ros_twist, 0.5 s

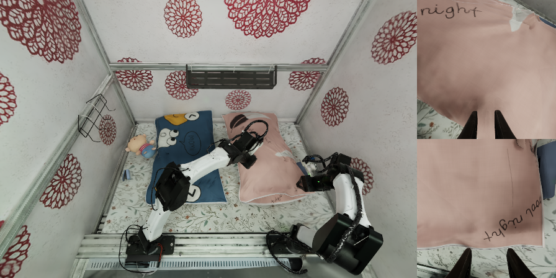R 219 -377 144, 34 17 -92, 12 -98 -14, 41. L 342 -146 173, 37 -53 -76, -79 -61 3, 21. Camera -127 64 892, 64 -1 -77, -1 -100 1

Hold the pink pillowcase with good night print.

right_twist: {linear: {x: -0.030, y: -0.109, z: -0.055}, angular: {x: -0.08, y: -0.10, z: -0.08}}
right_gripper: {position: 0.041}
left_twist: {linear: {x: 0.081, y: -0.066, z: 0.018}, angular: {x: -0.09, y: -0.27, z: -0.43}}
left_gripper: {position: 0.020}
